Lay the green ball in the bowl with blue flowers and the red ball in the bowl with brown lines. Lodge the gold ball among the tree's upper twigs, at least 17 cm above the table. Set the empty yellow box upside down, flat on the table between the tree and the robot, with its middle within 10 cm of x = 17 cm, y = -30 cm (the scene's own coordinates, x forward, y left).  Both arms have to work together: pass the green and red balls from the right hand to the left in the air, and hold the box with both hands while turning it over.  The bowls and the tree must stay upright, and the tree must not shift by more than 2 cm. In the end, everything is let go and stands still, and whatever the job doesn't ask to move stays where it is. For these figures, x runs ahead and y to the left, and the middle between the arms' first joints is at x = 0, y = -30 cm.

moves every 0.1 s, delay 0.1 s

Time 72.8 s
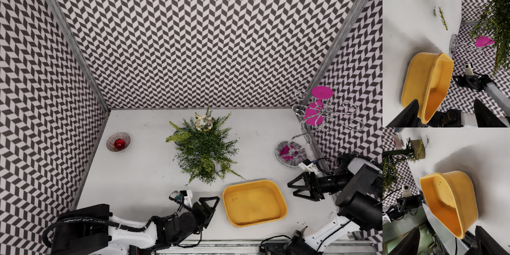C552 R591696321416554506553583483068 L523695309578530555518405526069

hold
R495514502503501499500 L507504501500499497500
R489527504505501499500 L515508503501499493500
R485532503505501498500 L519518503501499496500
R488534507507501495500 L519522502500500498500
R495531511510501492495 L518512501500500497495
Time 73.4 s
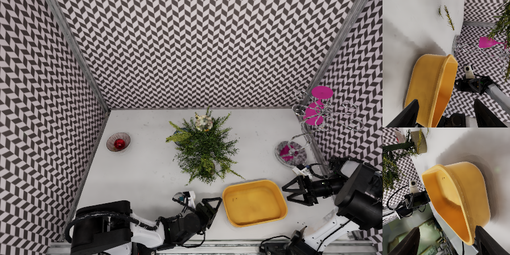C552 R584698317412548502546585477068 L527701310577531556519405526069

R497528512512501491495 L517506501500500497495
R500525513513501490495 L514506500500500498495
R502523513513501490495 L512509499500500499495
R504521513513501490495 L510509497499501500495
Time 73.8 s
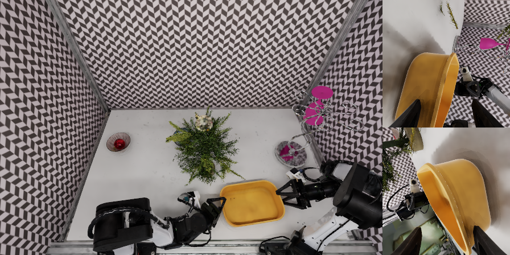C552 R580702316412547500545585474063 L531704312576530558517405526062

R504519512512501491495 L512504495499503498495
R504517509510500493495 L515497491499505494495
R502515506509500496495 L518494488499507491495
R498512501506500499495 L524487484499510488495
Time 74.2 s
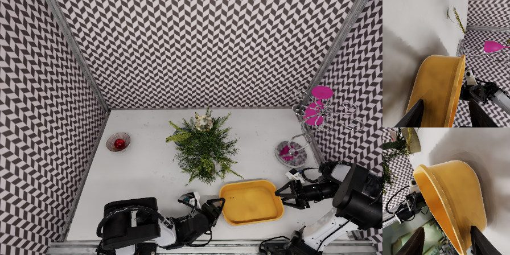C552 R580704316413549502547585474056 L530708313574532560520405526055

R495510497503500502495 L530480480499512485495
R495510498503499501495 L529479480499512485495
R495510499503499501495 L528480481499512486495
R495510499504499500495 L528478481499512486495
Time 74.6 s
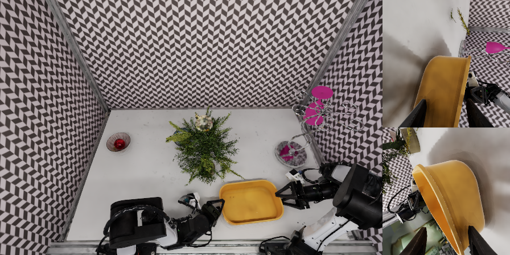C552 R580704316412548502546585474050 L530710313573532560521406526049

R495509499504499501495 L528476481499512486495
R495508499504499501495 L528475481499512485495
R495508499503500501495 L528475481499512485495
R494507499503500501495 L528475480499512485495
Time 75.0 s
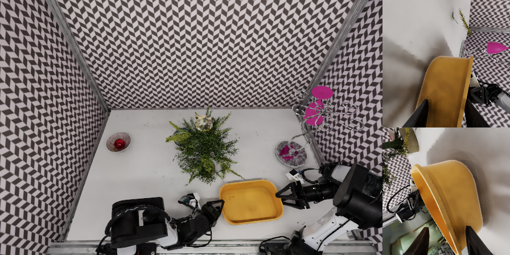C552 R580705316413549501547585475044 L530710313573533560521406526044

R494507499503500501495 L529475480498512485495
R494507499503500501495 L529475480498512485509
R494506499503500501495 L529475480498512484500
R493506499503500502495 L529475480498512484500
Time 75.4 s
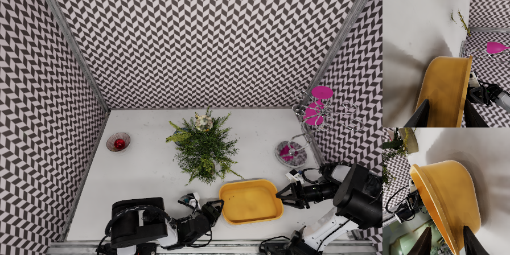C552 R580705316413549502547584475038 L530710313572533561522406525043

R493506499503500502495 L529475480498513484500
R493505499503500502495 L529475480498513484500
R493505499503500502495 L529475479498513484500
R493505499502500502495 L529475479498513484500
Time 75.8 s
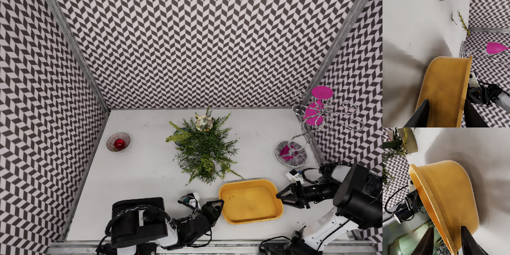C552 R581706316413550502548584475032 L530710313572533561522406525043

R492504499502500502495 L529475479498513484500
R492504499502500503495 L530475479498513484500
R492504499502500503495 L530475479497513484500
R492504498502500503495 L530475479497513484500
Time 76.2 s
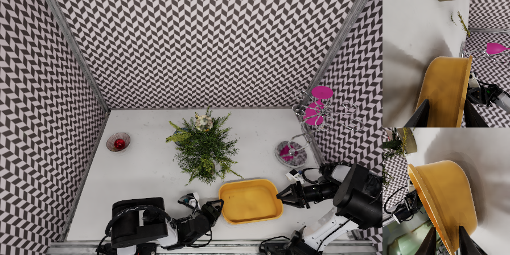C552 R581706316414550501548584476026 L530710313572533561522406525043

R492503499502500503495 L530475479497513484500
R492503498502501503495 L530475478497514484500
R491503498502501503495 L530475478497514484500
R491503498502501503495 L531475478497514484500
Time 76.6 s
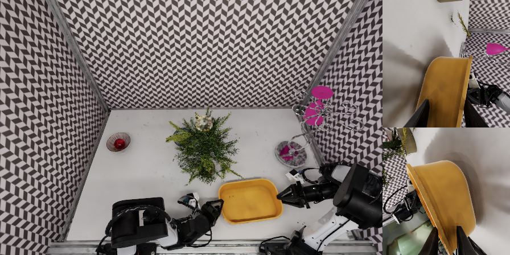C552 R581706316414550501549584476021 L530710314572533562522406525043

R492503499502501503495 L530475478497514484500
R492503499502501503495 L530475478497514484500
R498501500501500501528 L514488489499507492514
R504499501500500500528 L497501500500500500506
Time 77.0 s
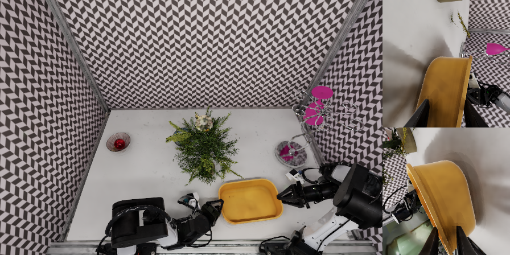C552 R581706316414550501549584476026 L530710314572532562521405525045

R503502505503496502517 L494499500499503499500
R505508512509493501500 L492497500498506499500
R503513516514489501500 L494493498498510497500
R501515519519488500500 L497492496498512496500
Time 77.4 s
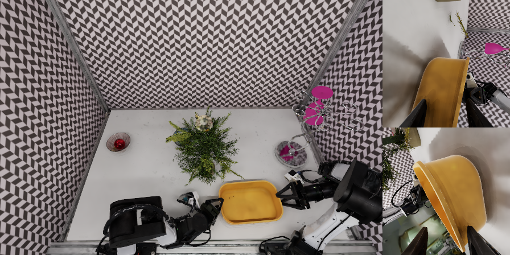C552 R580703315410543495542586471048 L529709315574531560519405526049

R502515517519491498500 L500497493498511498500
R503515514517495497500 L502501491499509500500
R502514512515497495500 L506501490499507500500
R500514511514498495500 L508501491500506500500
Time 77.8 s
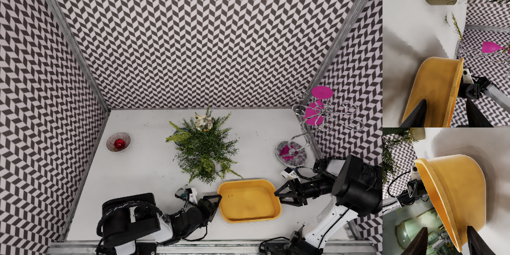C552 R579703316409540490541589479048 L528707316577530557518405526049

R500515511513499495500 L508502491500506500500
R500515511513499495500 L509501491499506499500
R499514509512499496495 L512498489499508497495
R499513508511500497495 L515495487499509495495
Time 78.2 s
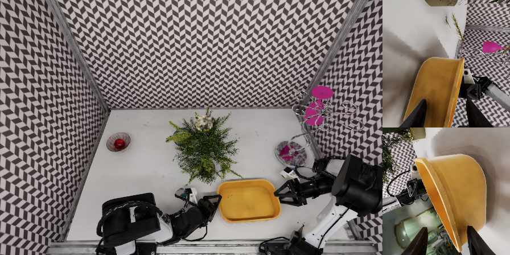C552 R578703316409540490541589480047 L528707316576531557519405526048

R498513506509500499495 L518493485500510493495
R497512504507500500495 L521489482500512491495
R496511503506500501495 L524486481500513489495
R495510502505500502495 L526480479500514487495
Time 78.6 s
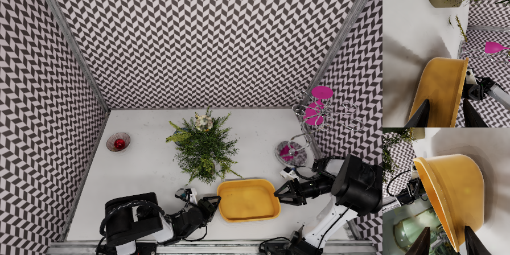C552 R578704316409540490541589481041 L527709316576532557521406526041

R495509502505501502495 L526479479500514487495
R494508502505501501495 L526478479500514487495
R494508502505501501495 L526478479500514487495
R494508502506501501495 L526478479499514486495
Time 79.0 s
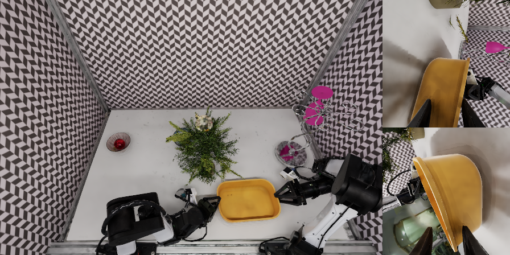C552 R578705316409540489541589481035 L527710317575532557522406525037

R494507503506501501495 L527478479499514486509
R494507503506501501495 L527478479498514486500
R494507503506501501495 L527478478498514486500
R493507503505501501495 L527478478498514486500
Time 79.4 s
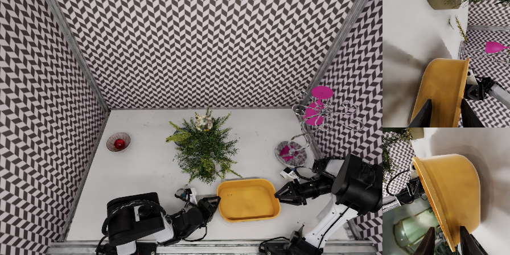C552 R579705316409540489541589481029 L527709317575532558522405524036

R493506503505501502495 L527478478498514486500
R493506503505501502495 L527478478498514486500
R493506502505501502495 L527478478498514486500
R493506502505501502495 L528478477498515486500
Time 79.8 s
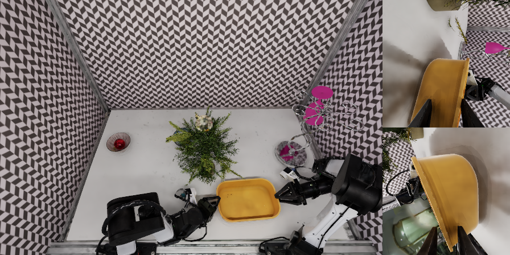C552 R579705316409540489542589481023 L527709317575532558522405524036

R493506502505501502495 L528478477498515486500
R493506503505501502495 L528478477498515486500
R493506503505501502495 L528478477498515486500
R493506503505501502495 L528478477498515486500
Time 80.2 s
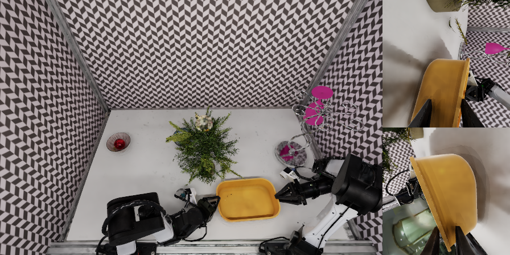C552 R579705316409540489542589482018 L527710317574532559522405524036

R493506503505501502495 L528478477498515486500
R493502497505501502495 L526478474499514488500
R494499492506500502509 L524478470500514491500
R490495487508498502500 L519475462501514493500
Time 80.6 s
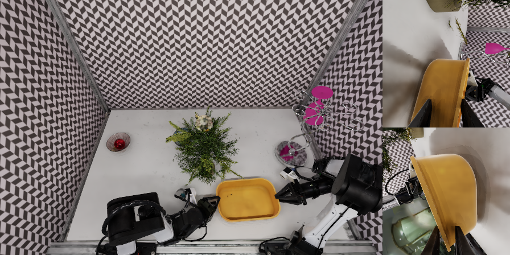C552 R579705316409540489542589483018 L527710317574532559522405524036

R487492484511496502500 L515473456502515495500
R483489485514494502500 L512470456504516495500
R482489487515493502500 L511468461505515495500
R482490489517492502500 L511468467507513495500
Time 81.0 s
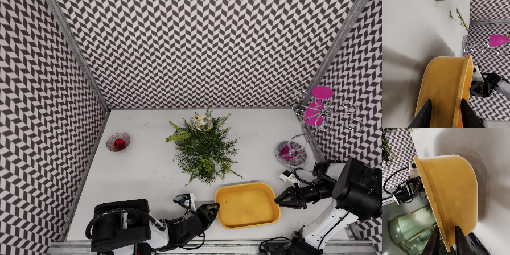C552 R576703311409540488541590489018 L525708308575536556529407520036

R482491490517492503500 L511469470508512496500
R483491491517493504500 L511469473509511497500
R483491492517494504500 L511469475509510497500
R482490492518494505500 L510470477510510498500
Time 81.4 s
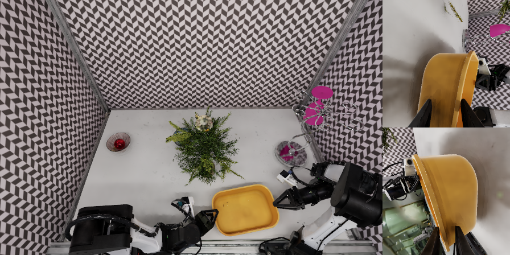C552 R573701307411542485542591505018 L523706303575537555538408510036

R482489493518494505500 L510472478510509499500
R481489493518494506500 L510473477510510499500
R481490493518493506500 L510474476510510500500
R482489493519494506500 L510474478510513500500
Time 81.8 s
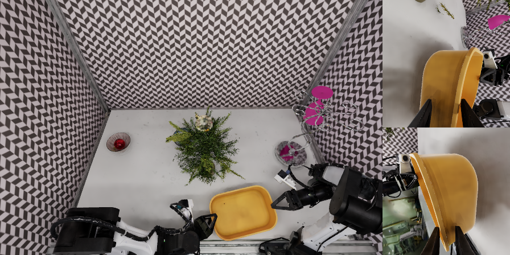C552 R570699305411544485541589521018 L520704298574539556547412498036

R482488494520494506500 L510473481510514501500
R483486494521495506500 L510470485512516502500
R483485494522495506500 L509470486513518503500
R484485492522495506500 L509471485514519504500
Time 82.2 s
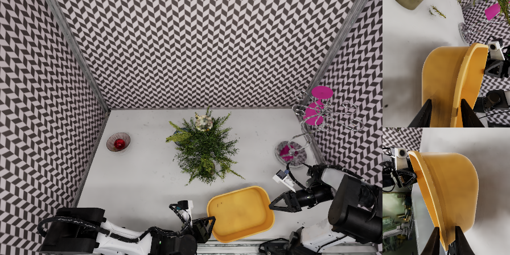C552 R567697304412545488538584540018 L518701296573540555556419484036

R484485490521495506500 L508473484515519505500
R484485488521494506500 L507472484516519504500
R485485486521493505500 L507471486517519503500
R487487488514495505500 L509475487512516500500
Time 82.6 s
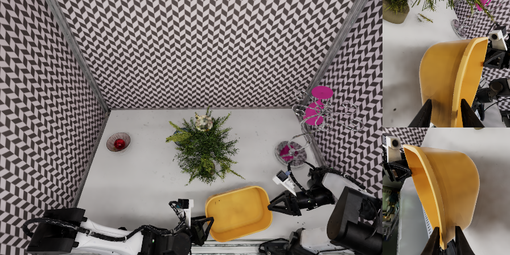C552 R565695303412547494535572559018 L516697295576539553561429465036

R488489489507497506500 L511482487507513498500
R489490490501498507500 L513489487503511497500
R489491490499499507500 L513491487500509496500
R489491490498499506500 L513490487499509495500
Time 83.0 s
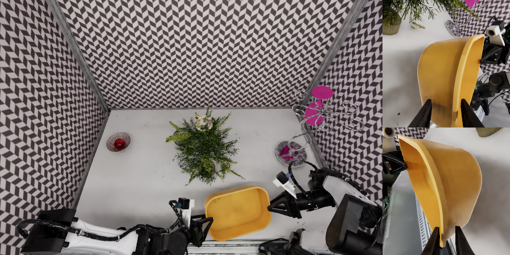C552 R565695302413549496533565568018 L515694294577537552562435456036

R489491491498500506500 L513490487498509494500
R490491491497500506500 L513490488498508494500
R490491491497500506500 L513490488498508494500
R490491491498500506500 L513490488498508494500
R487488489504499507500 L508491486504513500500
R485486488511497508500 L504493484510517505500
R483486487517496507500 L501491482514521508500
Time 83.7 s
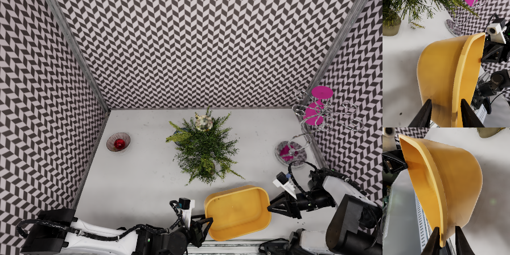C552 R565695302413549497532563571018 L514694294577538551562438452036

R483486487520495507500 L499492482517522509500
R483489488522494506500 L499497484518523511500
R484491490523493505500 L499502485519523513500
R484494491523492504500 L499505487520523515500
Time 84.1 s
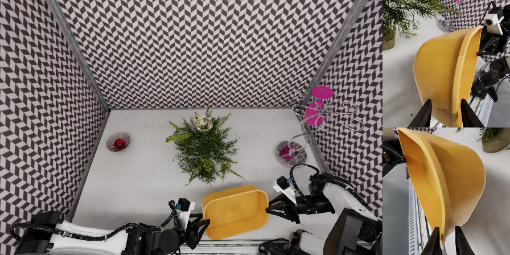C552 R562693300412548503529547583018 L511691293580537547560452436036

R485495493524491503500 L499506486520524515500
R486497495526491502500 L500505485520525515500
R488498499528492502500 L501504483520527514500
R489498502530493501500 L501504482520528514500
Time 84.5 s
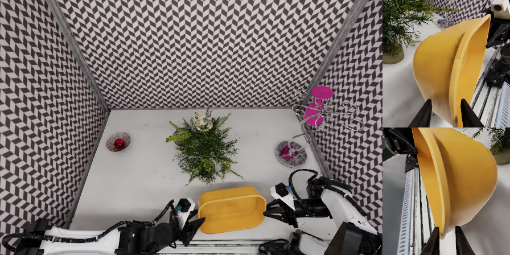C552 R559693297412548504521532592018 L507692296578540547559476423036

R489498506532494501500 L502504481520529513500
R490497510533494501500 L502504480520529513500
R492498514535494501500 L503505480519529514500
R493497518535494501500 L503505479518529513500
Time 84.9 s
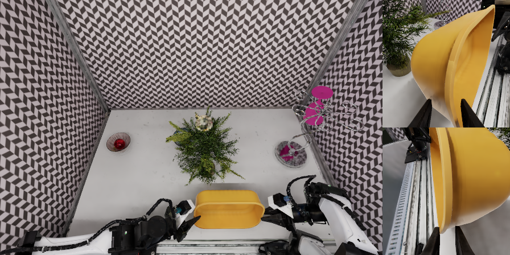C552 R557693293413549504513515598018 L503692299579541546551500414036

R493497520536495501500 L504503479517529512500
R494497522537495500500 L504500480517528510500
R494496523537495500500 L505498480517528509500
R494496524537494500516 L505496481517528508500
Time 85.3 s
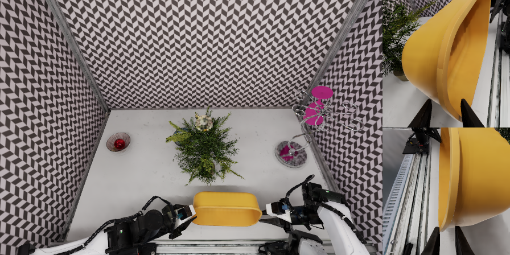C552 R555694293414551507506496600017 L499694300578545543537522410036

R493496525537492500516 L504495482518528508500
R493496525537492500514 L503494482518528507514
R493497525538491499505 L503494482519528507505
R494497526537492499500 L502494483519528507500
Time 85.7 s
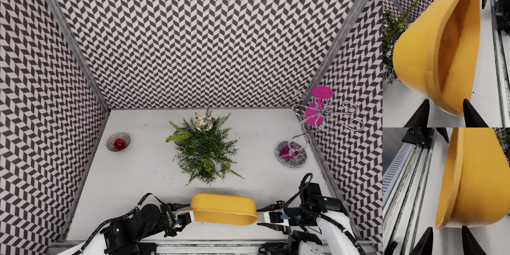C552 R553696293415552509496475597036 L496696301578548539520541411044

R494496527537492499500 L502495484518527507500
R494495528537493498500 L503493484518527506500
R494494528537493497500 L503493484518527505500
R493494529538493497500 L502493485517527505500
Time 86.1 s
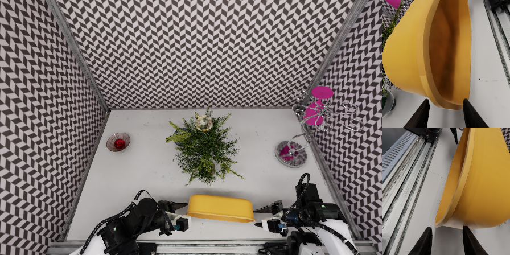C552 R551697293416553511486458590037 L492698303577551538503557418042

R493493531538494497500 L502493485517527504500
R493492532538494496500 L502494486517527505500
R492491533539494496500 L501497487517527506500
R492490535539494496500 L500500489517526506500
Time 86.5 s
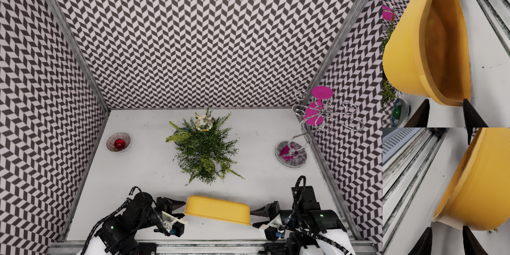C552 R550700293417555512475444579037 L489697305578552536486570430042

R492491536538495497500 L499502491517526506500
R492492536538495497500 L500504490516526505500
R491492536538495497500 L500505489515526504500
R490493535537494497500 L499507491513525504500
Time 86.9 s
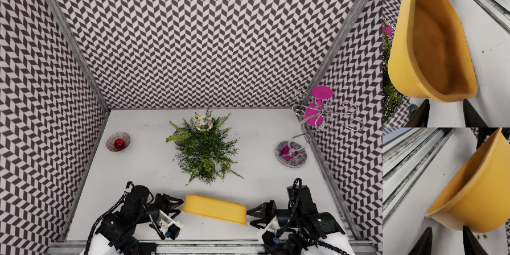C552 R548702294418556513465434566037 L486698308578553534470579446042

R490493535535494497500 L497510493511524505500
R492496529531494497500 L498513488508521506500
R494499523527494496500 L499517482506519507500
R495499517525495496500 L502516474503516506500
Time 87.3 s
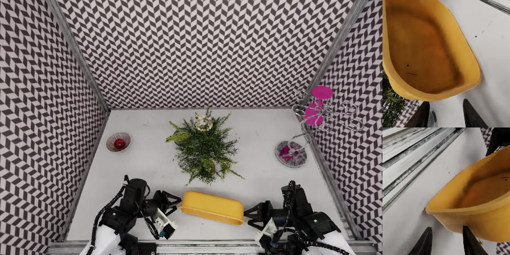C552 R547706295421560513455429555037 L484701312577555531457582463042

R495498513523495497500 L503518469498514506500
R493496513522496500500 L504521466495513506495
R490494514521496502500 L505525465492512506495
R488495517519496502495 L506530466488513507495
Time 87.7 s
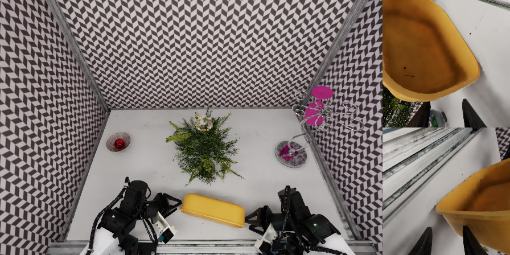C552 R548710291426566510445432549037 L484700310577555533450583476039

R485494521519495503495 L506535466485513508495
R482490528518497504495 L506536468483512508495
R480488533518498506495 L506534469482512508495
R478484538520499508495 L506529472484511506495
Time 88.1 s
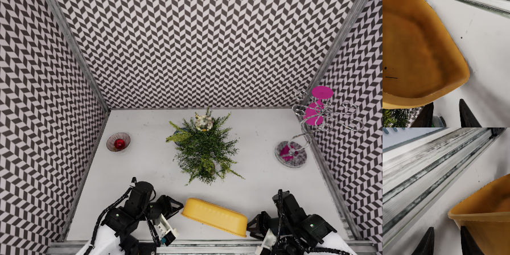C552 R549716286432573501436440548030 L485705308573562528443579477031

R476482541522500510495 L506522476487510504495
R477481543523500511495 L505517482489509502495
R478482544522500511495 L504513486491508501495
R480481543521501511500 L504509488492507499495
